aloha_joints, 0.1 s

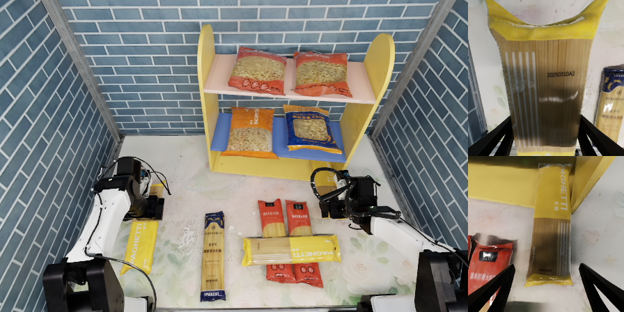R joints 2 79 39 -11 -1 -2, 345 -289 72, 61 5 -79, 6 -100 -1, 91. L joints 6 81 64 -59 2 5, 286 329 127, 24 0 -97, 1 -100 0, 80. Camera -114 59 882, 64 0 -77, -1 -100 -1
[0.101, 1.413, 1.115, -1.026, 0.029, 0.087, 0.86, 0.027, 1.378, 0.683, -0.200, -0.025, -0.028, 0.99]

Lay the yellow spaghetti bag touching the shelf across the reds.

[0.101, 1.413, 1.115, -1.026, 0.029, 0.087, 0.75, 0.028, 1.381, 0.678, -0.181, -0.003, -0.012, 0.99]
